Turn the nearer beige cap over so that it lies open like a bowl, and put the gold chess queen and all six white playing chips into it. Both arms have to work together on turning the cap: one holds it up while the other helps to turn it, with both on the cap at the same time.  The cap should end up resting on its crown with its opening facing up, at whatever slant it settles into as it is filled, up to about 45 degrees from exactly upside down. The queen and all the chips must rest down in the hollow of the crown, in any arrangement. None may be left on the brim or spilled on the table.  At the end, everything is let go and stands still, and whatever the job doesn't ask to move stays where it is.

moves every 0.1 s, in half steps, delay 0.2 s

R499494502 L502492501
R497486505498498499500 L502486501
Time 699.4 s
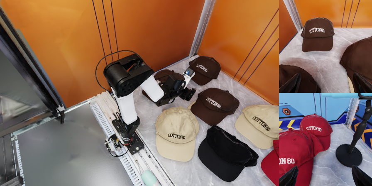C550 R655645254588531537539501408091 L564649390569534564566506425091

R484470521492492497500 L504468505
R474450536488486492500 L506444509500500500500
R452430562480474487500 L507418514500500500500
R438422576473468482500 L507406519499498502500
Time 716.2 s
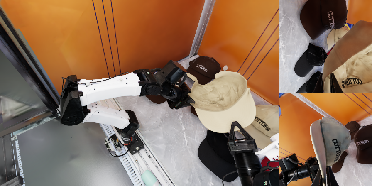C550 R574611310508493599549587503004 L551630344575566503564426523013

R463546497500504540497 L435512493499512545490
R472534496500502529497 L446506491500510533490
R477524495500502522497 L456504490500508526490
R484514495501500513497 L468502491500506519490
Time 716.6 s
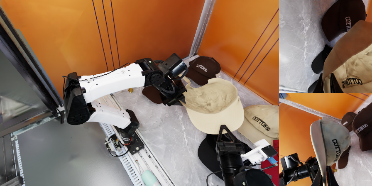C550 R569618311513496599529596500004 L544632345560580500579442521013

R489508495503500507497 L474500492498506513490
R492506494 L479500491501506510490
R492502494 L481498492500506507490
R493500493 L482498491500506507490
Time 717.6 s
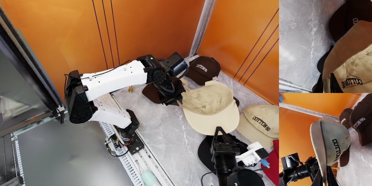C550 R567620311513497599524597500004 L542633345555583499582446521013

L484496492498504506490
L484496492498504506490
L484496492498504506490
L484496492498504506490
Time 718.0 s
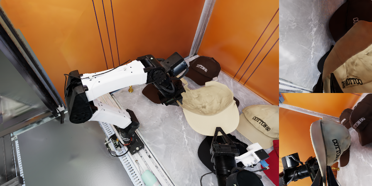C550 R567620310514496599524597500004 L542633345555583499582446520013

L484496492498504506490
L484496492498504506490
L484498492498504506490
L487500491498504506490
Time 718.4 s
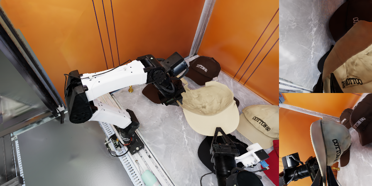C550 R567620310513495599524597501004 L541633345555583499582446520013

L488504492498504506490
L490504493499504504490
L490504493
L490504493
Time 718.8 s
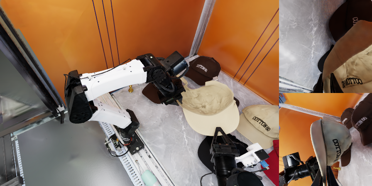C550 R567620310513495599524597502004 L541632345555584499582447520013

L490504493
L489504495
R500502500498500499527 L489504495
R500502500498500499527 L492502494
R500502500498500499519 L493502496
R500508500 L506494502
R502510501494500498500 L511490505502498494490
R502512501493502500500 L513490506500498493490
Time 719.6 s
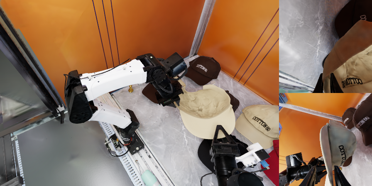C550 R567618310512493599524597504029 L538634344550587497586452518013

R501512498493502500516 L513490506500496493490
R501512496493500500516 L513490506500498493490
R502514479493502500509 L514488504501498491490
R498514463493502500500 L516488505501496491490
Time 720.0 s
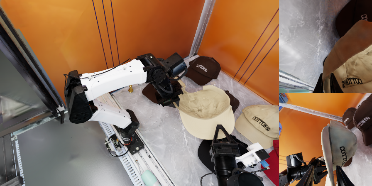C550 R567618310512493599524597504045 L538634343549587496586452518013

R500512445493502500500 L514490507501496491490
R503508435493502500500 L513492506504498491490
R515506438491502499500 L504508512509502489490
R525508444487504498500 L496524517516508487490
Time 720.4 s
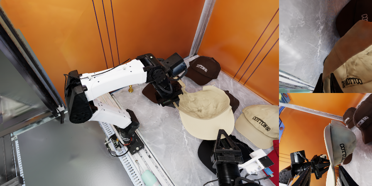C550 R566617304511491599524597506045 L538634343549587496586452517013

R536506457485504497500 L485548523525514483490
R545510465482502498500 L480560527532518480490
R548516472479500498500 L479566532539526478490
R544522474477498499500 L482566534543532475490
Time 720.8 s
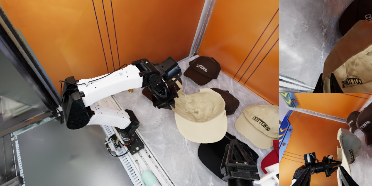C550 R571609293513485598524596511045 L532642345551586500586449509013

R537522477476496501500 L486564536547536473490
R532520478476494503500 L490560534549538473490
R525518483478494505500 L495550530547538473490
R519514489479494506500 L500540526545538475490
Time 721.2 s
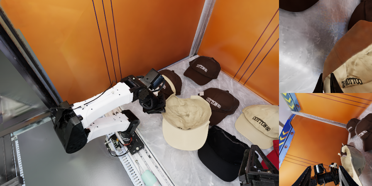C550 R579606287515487598526596509045 L525655349557581509582443490013

R509510497484494506500 L507522522539534478490
R504508501486494507500 L512510518532530480490
R501510503488496507500 L516500513523522484514
R502508501491498506500 L516498508515514488500
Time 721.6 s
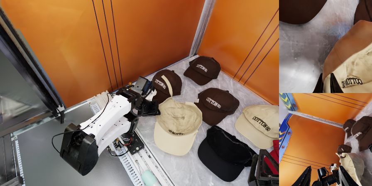C550 R582607285513491599527596505045 L522663352564576513576442470013

R503504502493500507500 L516496505509510489500
R503502502494502506500 L513498506506504492491
R506502502493502507500 L510498507506502492490
R506502502494502506500 L511500505503500492494
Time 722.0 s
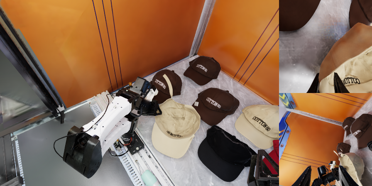C550 R581608285511492599526596505045 L523662352566574513572442463022

R506502502494502506500 L510500507503500492500
R506502502494502506500 L510500507503500492500
R506502502494502506500 L510500507503500492500
R506500502494502506500 L508500506503500492530
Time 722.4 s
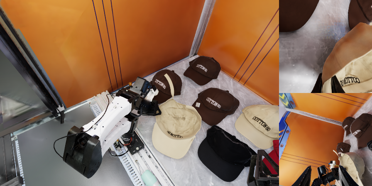C550 R581608285511493599526596504045 L523662352566574513572442462016

R506502502494502506500 L508500506502500494530
R506502502494502506500 L504496505502498494516
R506502502494502506500 L498492506
R508500503494504506500 L487472506502498497500
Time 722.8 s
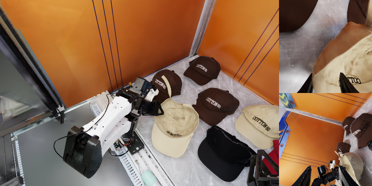C550 R581608285511493599526596504045 L523662352567573513571442462045

R508502503494504506500 L478454505501500498500
R506500502494504506500 L475424505502504504500
R507502500495502504500 L474410502502508508500
R506500502495502504500 L484416506500510519500
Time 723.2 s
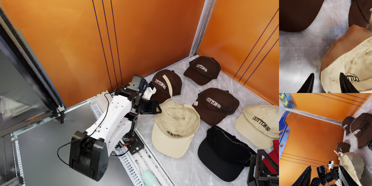C550 R581608285511493599526597504045 L519658353565574515574443464045

R506500502497502505500 L489428512500510526500
R504500501497502505500 L498436532506504535500
R504500501497502505500 L500438555512498539500
R504500501 L500434584521488538500
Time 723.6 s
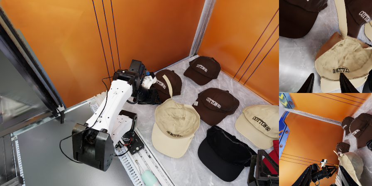C550 R582608285511494599525597503045 L518642356558581512576452457045

R504500501 L498434604526482537500
R504500501 L489442618530480534500
R504498501 L483450620531482533500
R504498501 L463466617528484526500
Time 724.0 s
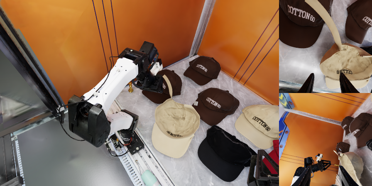C550 R582608285511494599524597503045 L519631368542589521584472453045

L447478613526486522500
R503502502 L427490600523490515505
R502502501 L418496592523496513505
L414504580519500510507
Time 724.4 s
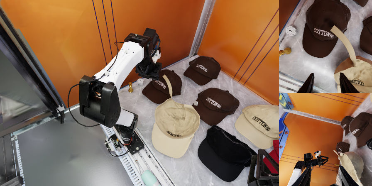C550 R582608285511495599523597502045 L511629383527592530590487458047

L415506573519504508500
L424516565517506507500
L429526561518508505500
L443542553517508504500
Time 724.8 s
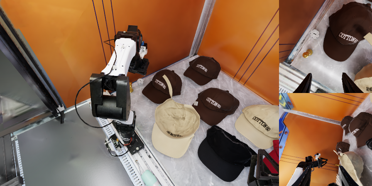C550 R582608285511495599523597502045 L495631393520592535592494462053

L453558546512506503500
L473562540512506501500
L486558536512504501500
L497552534513502499500
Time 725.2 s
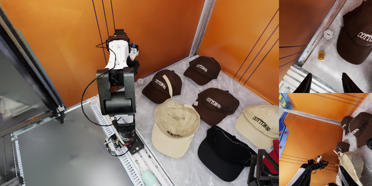C550 R582608285511495599523597502045 L486639397518592536592498460053

L499546531511500498500
L501536527509498497500
L501528524509498497500
L500516522509496497500
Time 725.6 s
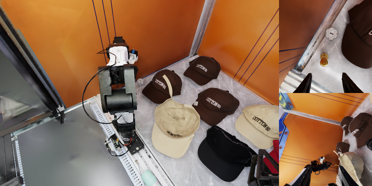C550 R582608285512495599523597502045 L486647399518591537590499457053

L501510517508496496500
L502506516508496496500
L501506513506496494500
L502508511505496496500
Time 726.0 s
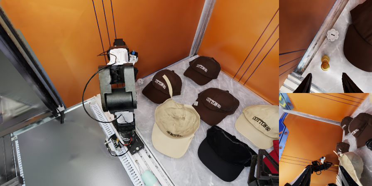C550 R582608285512495599523597502045 L485648400518591539590501457053

L501508510503496495500
L502508508503496495500
L502508508503496495500
L502508508503496495500
L502508508503496495500
L502508508503496495500
L502506508502496497500
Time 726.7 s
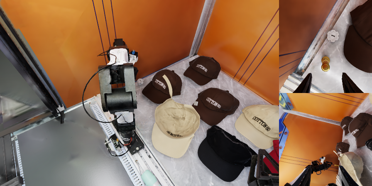C550 R582608285512495599523597502045 L485648400518590539590500457053

L500502507
L501500506
hold
hold
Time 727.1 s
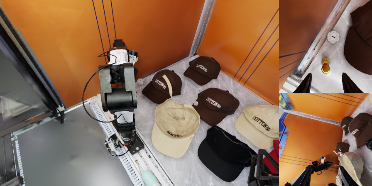C550 R582608285512495599523597502045 L486649401519590540590500457053

hold
L499514502
L498526503
L496538502
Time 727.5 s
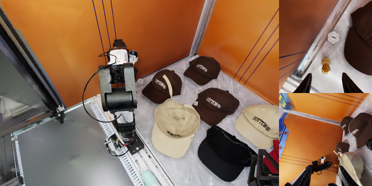C550 R582608285512495599523597502045 L486649401519589541591500458053

L495540504
L496524507
L497520508
L499516509
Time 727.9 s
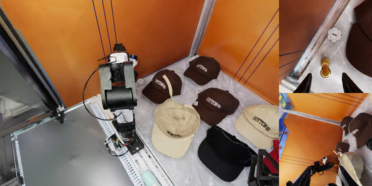C550 R582608285512495599523597502045 L485656400519590539591498459053

L498520506
L498516503
L498514506
L498512506
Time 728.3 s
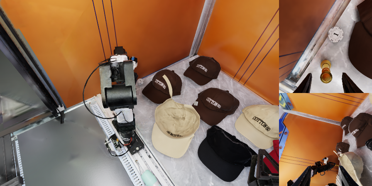C550 R582608285512495599523597502045 L485658401519590539591499459053

L498516503
L499518502
L499514502
L498508503
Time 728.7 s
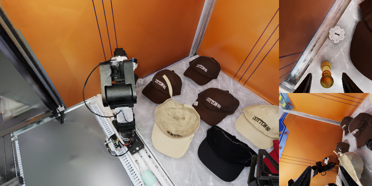C550 R582608285512495599523597502045 L485661401519590540591499459053

L498502503
hold
hold
hold
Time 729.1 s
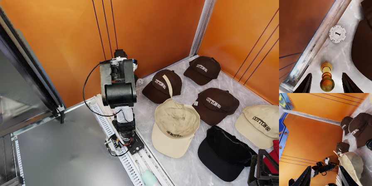C550 R582608285512495599523597502045 L485661401519589540591499459053

hold
L500504500500500500481
L502506501500500500481
L500506500500500500467
L500504500500500500477
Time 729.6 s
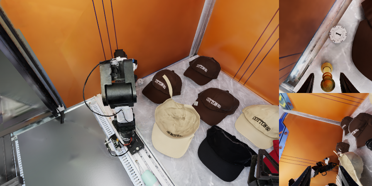C550 R582608285512495599523597502045 L485662401519589541591499459035

L502502501500500500488
L500502500500500500493
L500502500500500500493
L500502500500500500494
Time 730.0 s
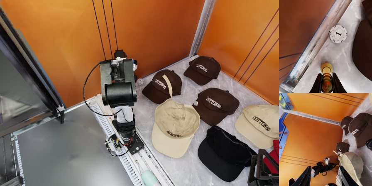C550 R582608285512495599523597502045 L485662402519589541591500459020

L500502500500500500504
L500502500500500500490
hold
L501502498500500500504
L500494500
L500486500
L500462500
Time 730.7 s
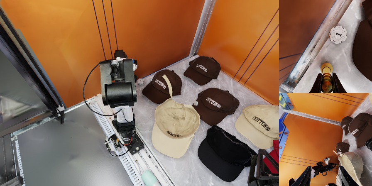C550 R582608285512495599523597502045 L485662402519589541591500459020

L499436502
L501402503500502500500
L502378504
L521376490505514503500
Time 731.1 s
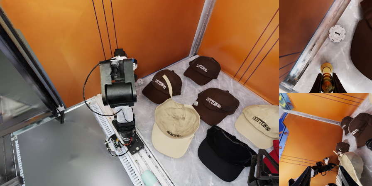C550 R582608285512495599523597502045 L485659402519590539591498459020

L541386474502524504500
L566400458501540506500
L585404448503552507500
L599414438506566509500
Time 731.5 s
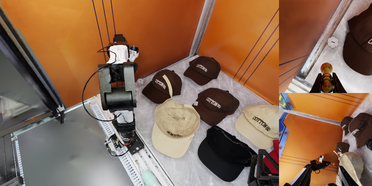C550 R582608285512495599523597502045 L489640403521588542587502451020

L607420429511574509500
L613440419514584512500
L614454415517590511500
L612466406521594509500
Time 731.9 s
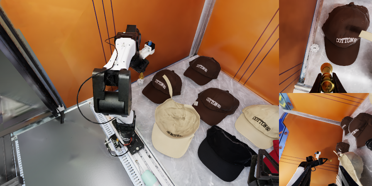C550 R582608285512495599523597502045 L504630396531588536568507427020

L610468403524598507500
L603468395528600504500
L595472385529600503500
L580478380529598500500
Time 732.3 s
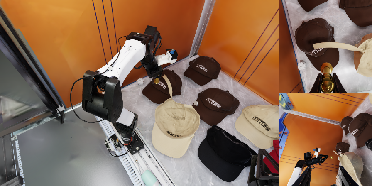C550 R582608285512495599523597502045 L526626380544587523516518403020

L567482377527596499500
L550488382526590498500
L539490387524586497500
L527504398521576494500
